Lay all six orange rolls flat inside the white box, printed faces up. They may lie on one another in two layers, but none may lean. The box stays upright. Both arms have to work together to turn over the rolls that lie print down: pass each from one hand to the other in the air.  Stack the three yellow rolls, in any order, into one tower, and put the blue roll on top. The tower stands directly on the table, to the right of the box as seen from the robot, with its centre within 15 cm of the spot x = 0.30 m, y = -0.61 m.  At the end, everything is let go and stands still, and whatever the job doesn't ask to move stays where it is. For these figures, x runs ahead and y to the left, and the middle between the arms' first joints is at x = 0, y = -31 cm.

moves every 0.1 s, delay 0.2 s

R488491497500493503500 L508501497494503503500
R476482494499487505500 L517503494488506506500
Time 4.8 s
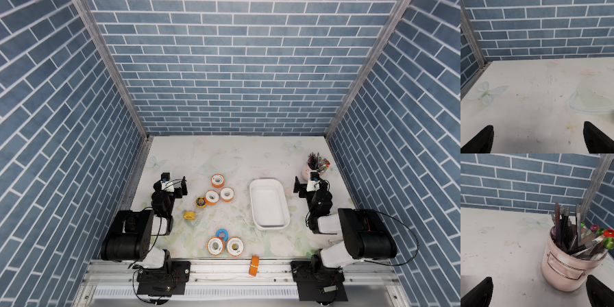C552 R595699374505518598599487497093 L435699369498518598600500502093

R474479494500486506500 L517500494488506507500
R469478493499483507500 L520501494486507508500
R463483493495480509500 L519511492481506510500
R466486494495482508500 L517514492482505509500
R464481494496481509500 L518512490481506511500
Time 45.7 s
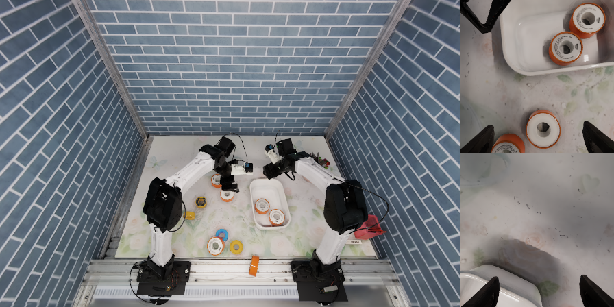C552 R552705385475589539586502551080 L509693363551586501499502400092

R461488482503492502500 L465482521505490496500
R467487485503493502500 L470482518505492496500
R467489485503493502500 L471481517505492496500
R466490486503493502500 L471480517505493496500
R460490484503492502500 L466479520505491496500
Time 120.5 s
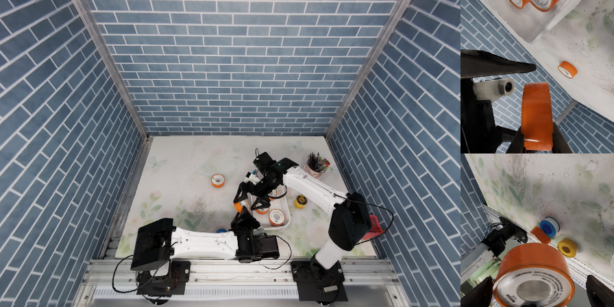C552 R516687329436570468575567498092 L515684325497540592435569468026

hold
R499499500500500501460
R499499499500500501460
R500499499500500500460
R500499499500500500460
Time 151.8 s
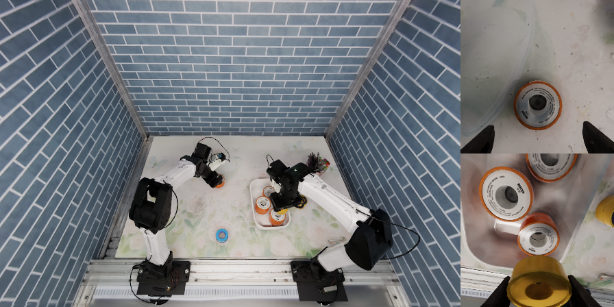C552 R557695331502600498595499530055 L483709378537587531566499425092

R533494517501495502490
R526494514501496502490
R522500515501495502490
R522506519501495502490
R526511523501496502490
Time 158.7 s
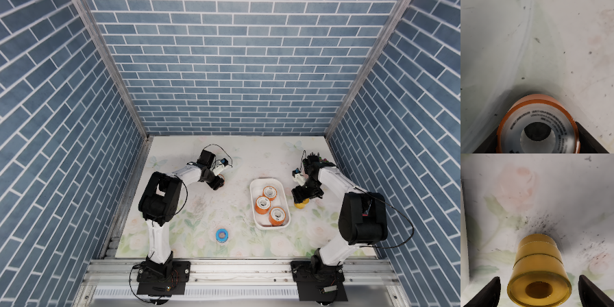C552 R590714351500600498594501535077 L486723381537587531566499425070

R500445497 L512465497
R500452494 L522456494
R500465492 L531448494
R500480488 L528449495503500498490
R500486490 L527451494503499498490
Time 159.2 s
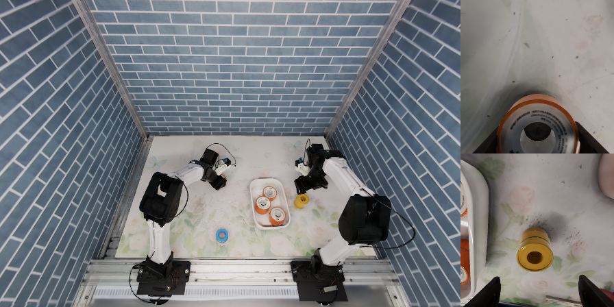C552 R590699355500600500594500535077 L490720379536589528565497424070

R500486495 L526453494502498499490
R500486499 L524456495503497499490
R500487500 L529457494503497499490
R500487501503500499500 L533461491503498499490
R500488500 L536462491502498499490
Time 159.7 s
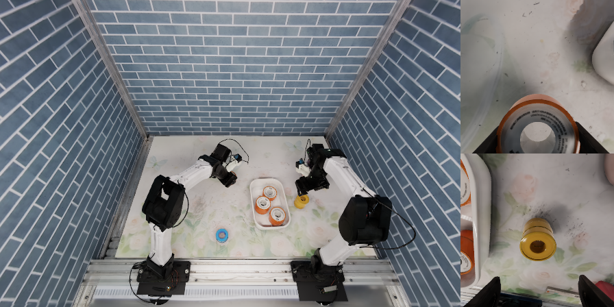C552 R590698352500600496594502535077 L501709377537588528564498423070

R500489500 L529468494502498498490
R500492500 L528476494501497499490
R500496500 L530486492499497501490
L535487491499497501490
L529488493
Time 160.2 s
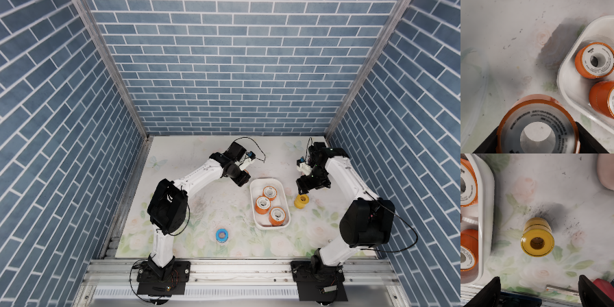C552 R590695352500600499594501535077 L516698372539587530563499422070

L530487491
L531487493500497500490
L537487494501496500490
L528490495501496501490
L528498492
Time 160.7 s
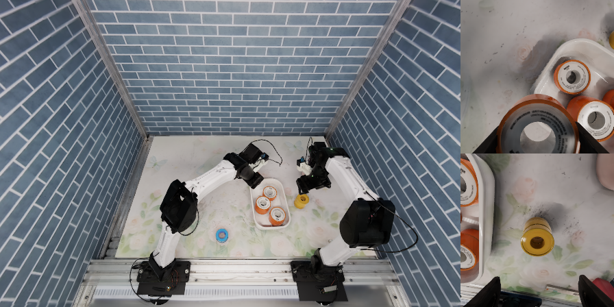C552 R590694352500600499594501535077 L530695369539587529563498423070

L524504494500497501490
L524507496501497500490
L522506498
L519502500502497500490
L519496501502498498490
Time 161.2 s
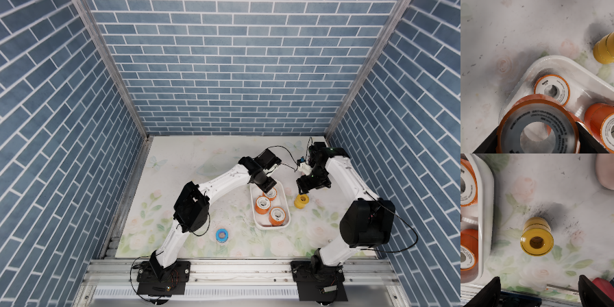C552 R590694352500600499594500535077 L544698364537588529564498423070

L515495501502498498490
L510495501
L509496502
L510496502
L510496502
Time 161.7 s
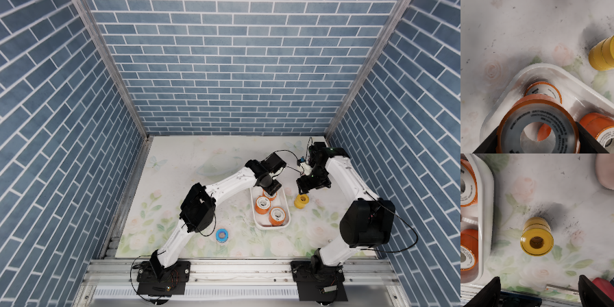C552 R590694352500600499594500534077 L549701363537588529565498424070

L510497501
L507496502
L504494503
L502493503
L502492504
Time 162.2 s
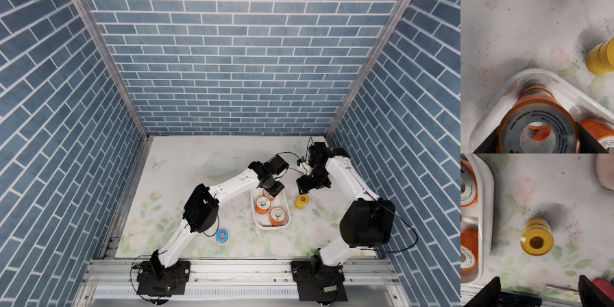C552 R590694352500600499594500534077 L552702362537588529565498424070

L502492504
L502492504
L501493503
L500497502
hold
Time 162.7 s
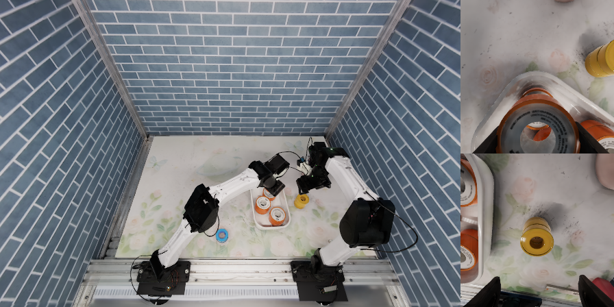C552 R590695352500600499594500534077 L553701363537588530565498424070

hold
hold
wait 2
L500515500
L499530499500500501490
L498544499
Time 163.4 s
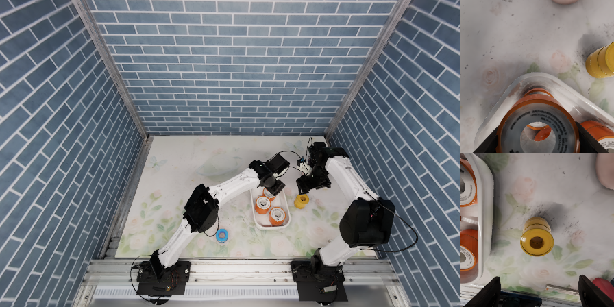C552 R590695352500600499594500534077 L553700363537587531566499425070

L498536499
L503524502
L507516505502500497490
L507512505502500497490
L504512503
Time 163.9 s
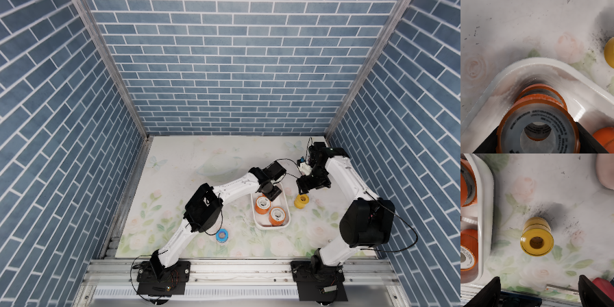C552 R590695352500600499594500534077 L551713362535589530566500425070

L501510500
L500507499
L499507499
L499506499
L498507499
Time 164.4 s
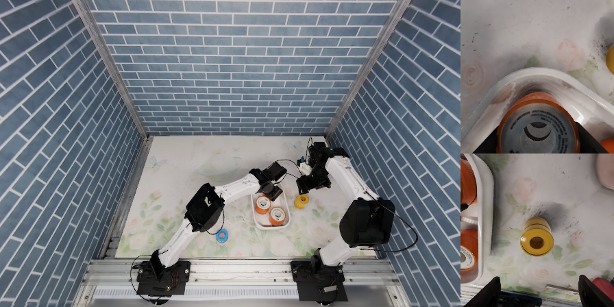C552 R590695352500600499594500534077 L553714364536588531566499425070

L498505499
L500502499
hold
L499501499499501501518
L499501499500501501518
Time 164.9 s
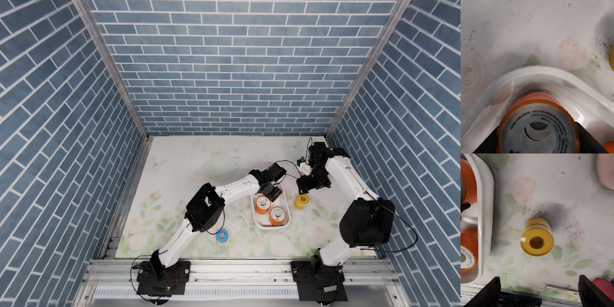C552 R590695352500600499594500534077 L553716364537588531566499425070

L499500499500500501517
hold
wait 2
L500485500
L501470501
L503462502
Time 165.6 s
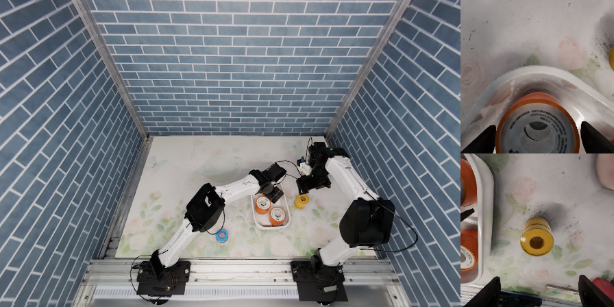C552 R590695352500600499594500534077 L553716363536588531566500425088

L496457505501499499500
L485462504500497500500
L483473502499497501500
R498500498 L474472507501495499505
R495500497 L465466515503492496505
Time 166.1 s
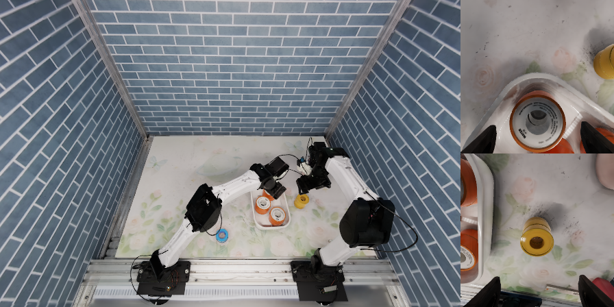C552 R590695352500600499594500534077 L553707363535589531566500425088

R494500497 L464465518505491495500
R482498491 L463464522506489493500
R471497485 L465467523507489492500
R461496480500500500500 L462471521506489493500
R470493482 L471472520506491493500
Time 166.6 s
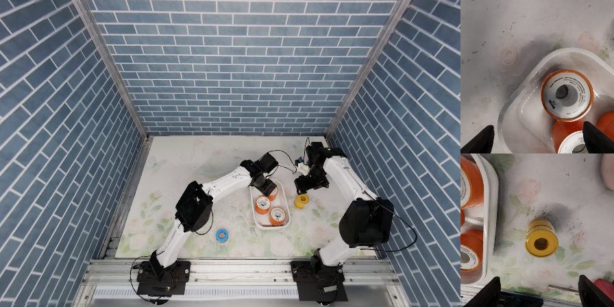C552 R587695352500600498593500536077 L539704366530590532572501431092

R472491482502503501500 L471471521507491493500
R470491480501503501500 L469471520507491493500
R464492476 L461472520507490494500
R471493479 L468472519507491494500
R473495479500504500500 L468471520507491493500
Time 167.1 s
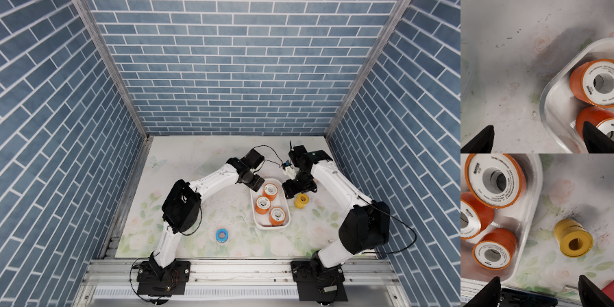C552 R572694347500600499592500539077 L525702371528589537579501439092

R472497479500504500500 L467473520507491493500
R466498477500504500500 L461474520507490494500
R473498480 L468475517507491494500
R474500482500504501500 L469473517507491494500
R471502482500504501500 L468474517507491494500
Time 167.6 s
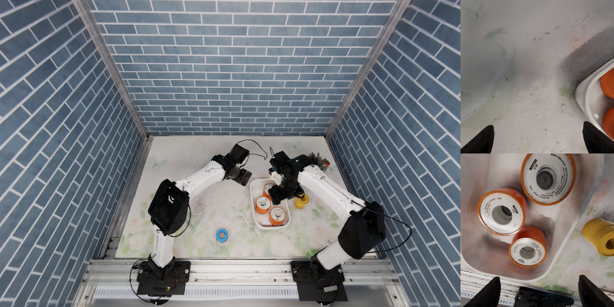C552 R559694340501600499591500541077 L512699376525587542585501448092

R465505480500503501500 L461474519507490494500
R471505484 L467475517507492495500
R471507486499504500500 L468475517507492495500
R468508486500504500500 L468475516507492495500
R462508485500503500500 L461476517507491495500
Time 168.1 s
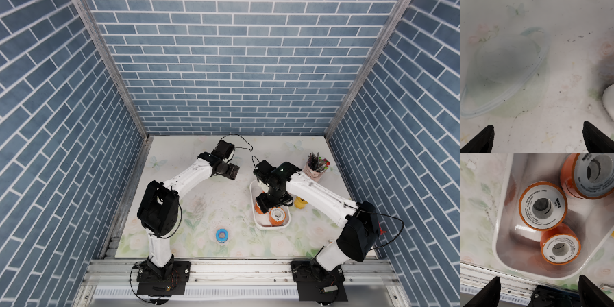C552 R546695332501600499591500543077 L497697381521585548591501459092

R467503489501502502500 L466476515507493495500
R470501493502504502500 L475476513507495495500
R471501492502504502500 L483478510507497495500
R464503488501503502500 L490480507506499496500
R459505485 L494481505505500496500
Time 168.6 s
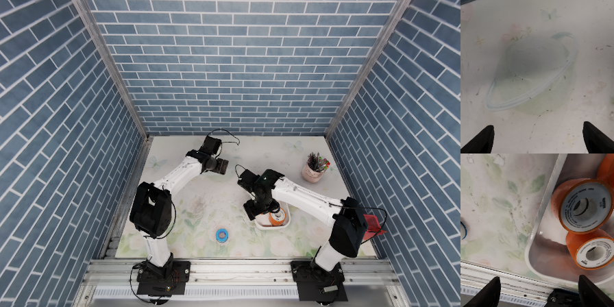C552 R534698326502600498591499542077 L484694386516584552595501470092

R458506485 L499481504505501497500
R468503490501503502500 L501481503505501497500
R469506490501503502500 L501480503505501497500
R467508489501503502500 L501481503505501496500
R461512486 L500482503505501497500
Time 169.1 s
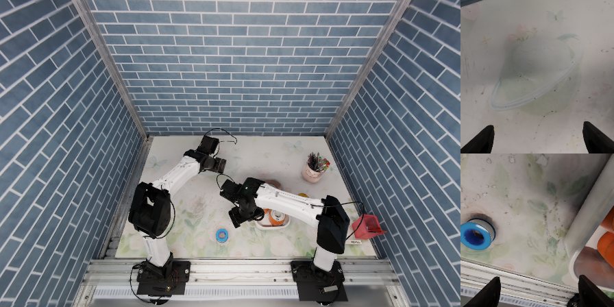C552 R519702320502600499590499543077 L481694387515583553596500472092

R468510488500501501500 L500486503504501497500
R470508490 L500493503
R474506492
R475506492
R478506492
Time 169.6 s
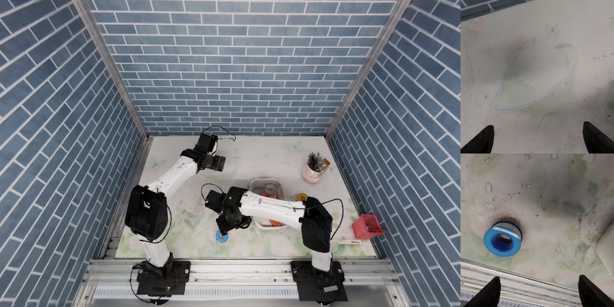C552 R506707314502600499590499543077 L481689387518580557596499471092

R482505492
R484503495
R488502496
R490501497
R491501496500500501500
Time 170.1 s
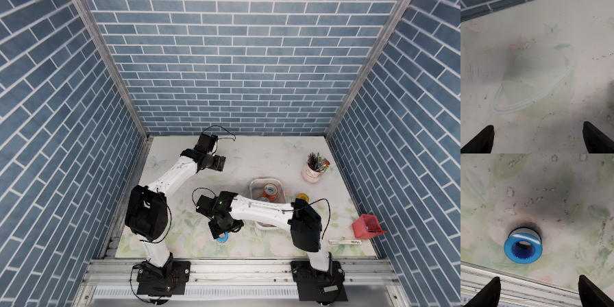C552 R500709312501600499590499543077 L481689387519580557595499470092

R490502496
R489502496
R490502497
R493501498
R496499499
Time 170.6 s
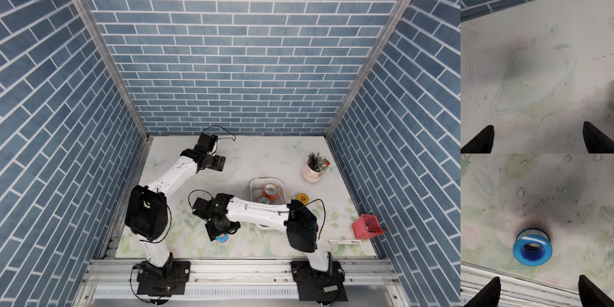C552 R496711310501600499590499543077 L481689387519580557595499470092

R497499499
R497499499
R497499499
R498500499
hold
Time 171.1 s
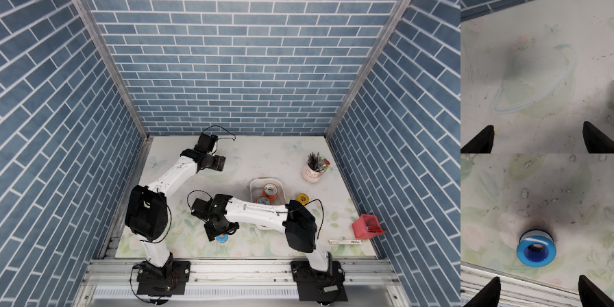C552 R495711310501600499590500543077 L481689387519580557596499470092

hold
hold
hold
hold
R500515500
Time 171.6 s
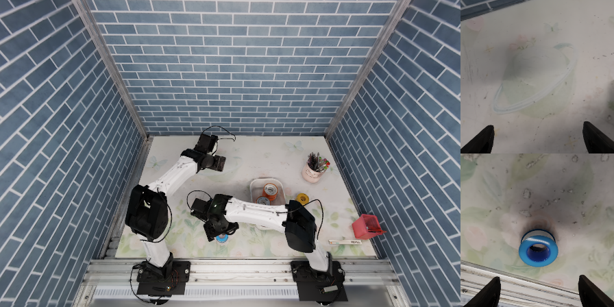C552 R495711310500600499591500542077 L481689387519580556596499470092

R501530500
R502544499
R502538499
R499527501
R497516501
R498509501
R501507500
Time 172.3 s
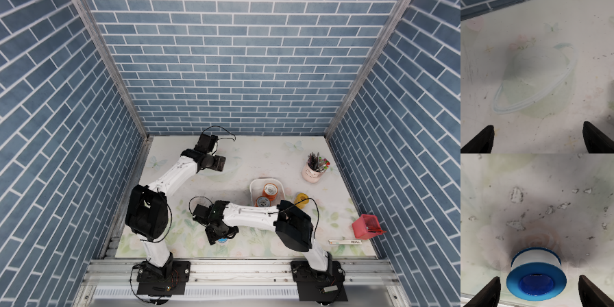C552 R495723309502600499591499542077 L481689387519580556596499470092

R502505500
R504505499
R505505499
R505504499
R503502500
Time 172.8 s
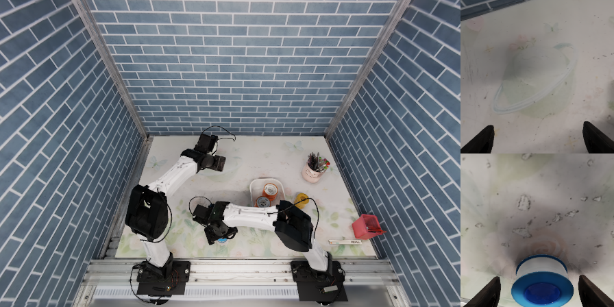C552 R494724310499600499591501542077 L481689387519580556596499470092

hold
hold
hold
R500500500500500500460
R500500500500500500460
R500500500500500500460
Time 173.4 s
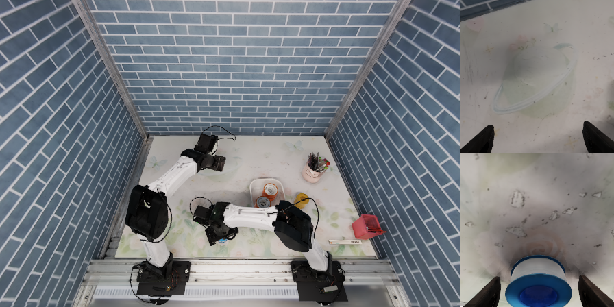C552 R495725309500600499591500542077 L481689388519580556596499470092

R500500500500500500460
R500499500500500500460
R500499500500500500460
R506482503
R512465505
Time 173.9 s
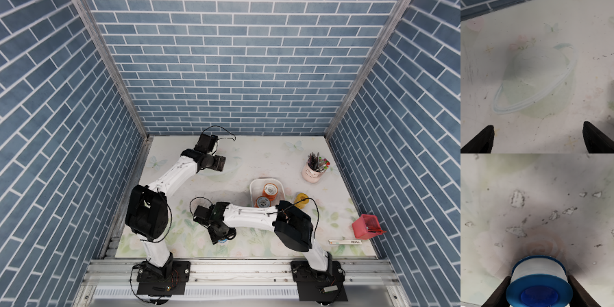C552 R495725309500600499591500542054 L481689388519580556596499470092

R524454510
R532443516501501502490
R538438521502501504490
R545443519
R548451516500499500490
R548455515
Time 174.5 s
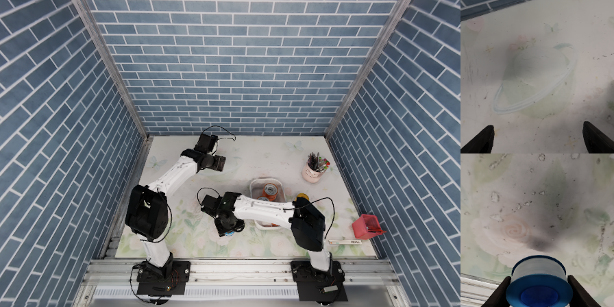C552 R502713313500600499592500540054 L481689388519580556596499470092

R547460515
R546463513500498499490
R543467510
R544475511
R546482512
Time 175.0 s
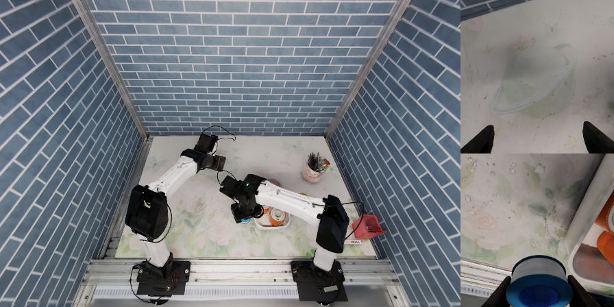C552 R518699322500600499593501538054 L481689388519580556596499470092

R548486514500498500490
R536488510
R534487510502497501490
R536488511502496501490
R542487514502497501490
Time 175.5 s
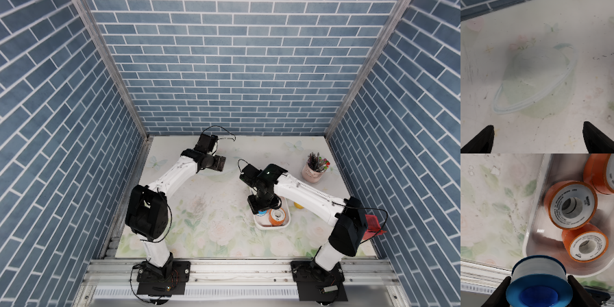C552 R536694329501600498594500535054 L481689388519580556596499470092

R535487512502497501490
R535488511502496501490
R537489511502496501490
R543489513501497500490
R535488510502497500490
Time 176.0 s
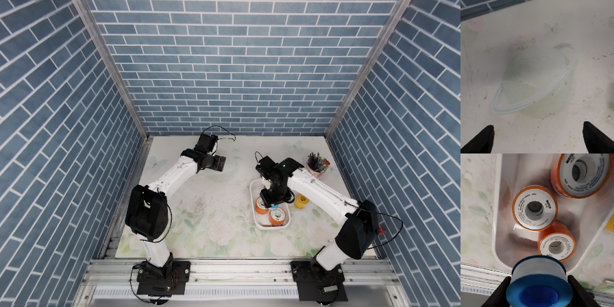C552 R549693335500600498594500535054 L481689388519580556596499470092

R533491509502495500490
R536493510502495501490
R542495512502496501490
R534494510503497501490
R530498510503495501490
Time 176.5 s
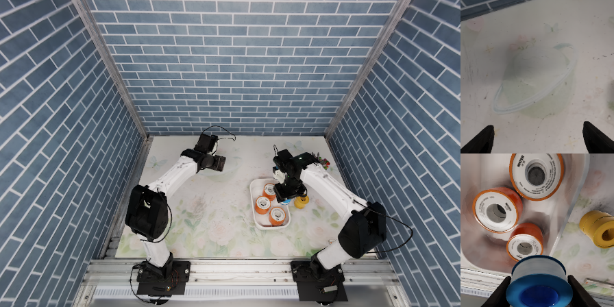C552 R563692341500600497594501533054 L481689388519580556596499470092

R531502512504495501490
R535506514504496501490
R530505514504497500490
R523504513504496500490
R519504512503495500490
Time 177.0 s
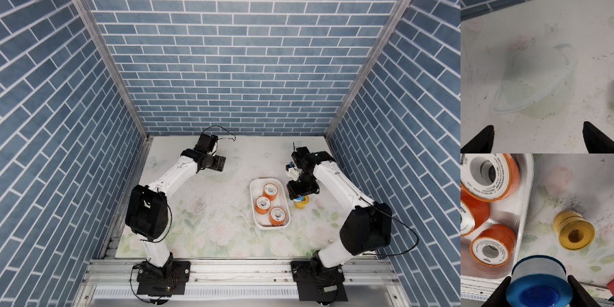C552 R577695345500600496595501532054 L481689388519580556596499470092

R519506511502496500490
R518505509502497500490
R514504507502497500490
R511502506502497500490
R510502506
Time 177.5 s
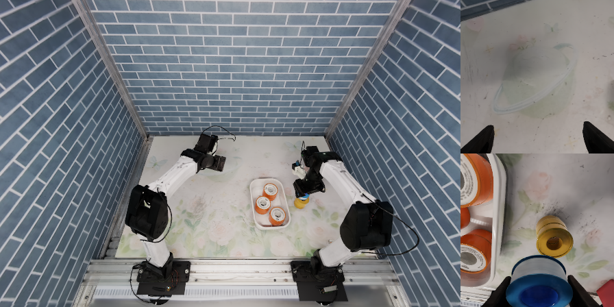C552 R585698349499600498594501533054 L481689388519580556596499470092

R510502505
R510502505
R510502505
R507501504
R505500502
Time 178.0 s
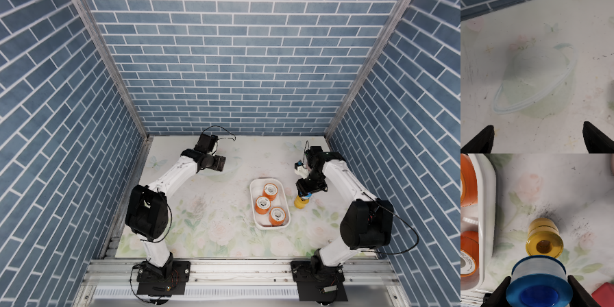C552 R588699351499600498594501534054 L481689388519580556596499470092

R503498501
R503498501
R503498501
R503498501
R502498501
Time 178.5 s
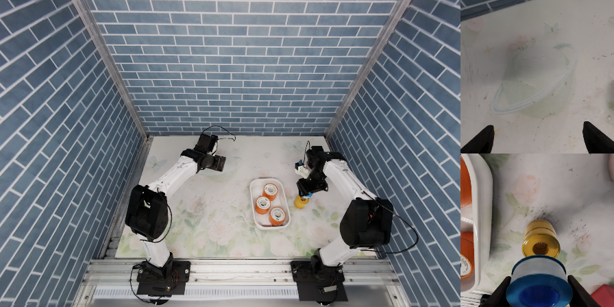C552 R589700351499600498594501535054 L481689388519580556596499470092

R501498501
R501498501
R501498501
R500498501
R500498500
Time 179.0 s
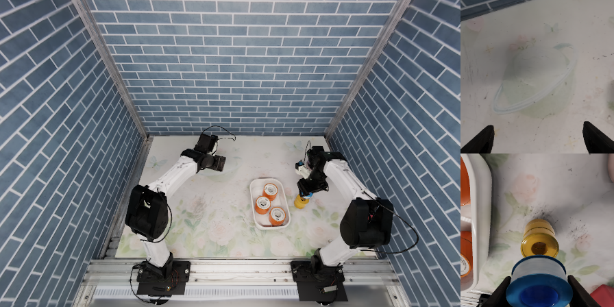C552 R589700351499600498593501535054 L481689388519580556596499470092

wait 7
R500514499
R501529498
R501539496500501500490
R501531501
R501519507
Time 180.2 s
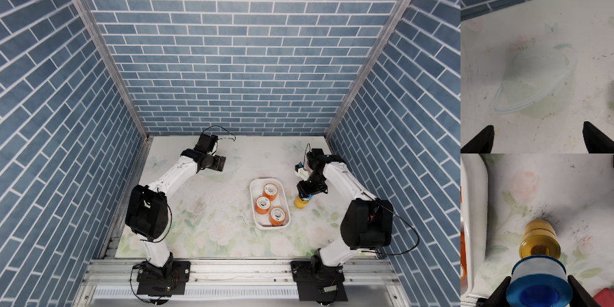C552 R590702351499600499593501536054 L481689388519580556596499470092

R501509509503501500490
R501507506
R501507501
R501507499
R501507498
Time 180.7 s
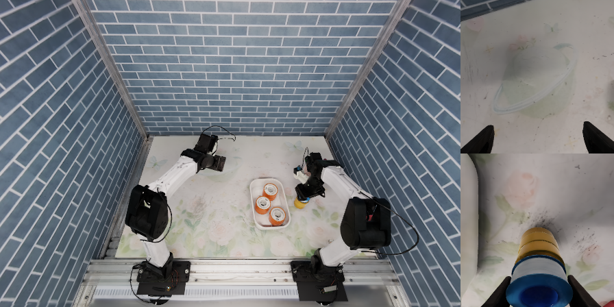C552 R590709351499600502593500536054 L481689388519580556596499470092

R501506498
R501506498
R501506498
R500505498
R500502499
R500500500500500500522
R500499500500500500522
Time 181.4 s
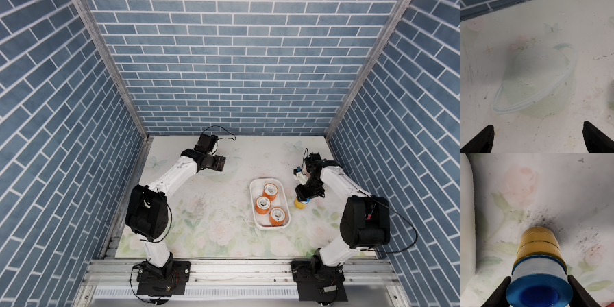C552 R590711350500600499594501535054 L481689388519580556596499470092

R500499500500500500520
hold
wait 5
R500481503
R500462504
R500442504
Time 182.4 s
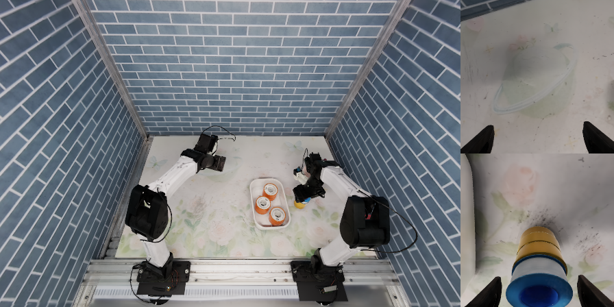C552 R590710351500600499594501535075 L481689388519580556596499470092

R500434498
R500454490496500500500
R500477484494500500500
R500495482493500500500
R500498487495500500500
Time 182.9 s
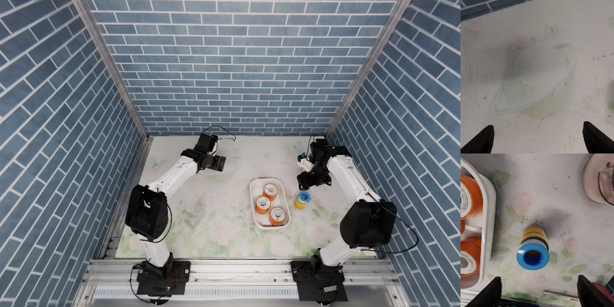C552 R590691356499600505594499535075 L481689388519580556596499470092

R500498492
R500498494
R500498496
R500498498
hold
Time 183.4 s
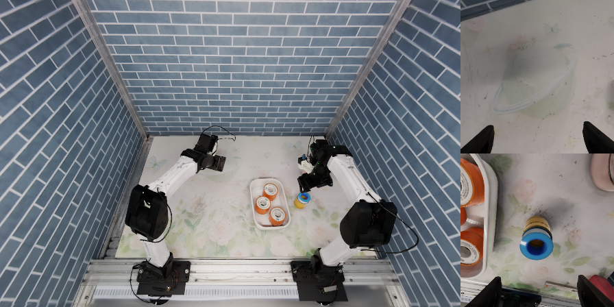C552 R590691352499600500594501535075 L481689388519580556596499470092

hold
hold
hold
hold
hold
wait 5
